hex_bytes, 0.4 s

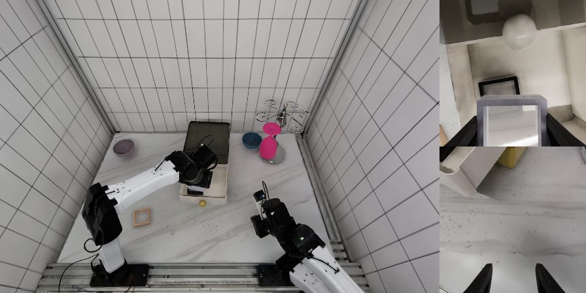R 148 769 303, -27 77 58, 91 0 41, 50. L -87 731 443, 5 92 40, 98 3 -20, 69. Camera 902, 0 76 65, 100 0 0

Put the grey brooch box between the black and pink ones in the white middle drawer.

8028067FB7F982180774C7F77EC81067D80DB455FB
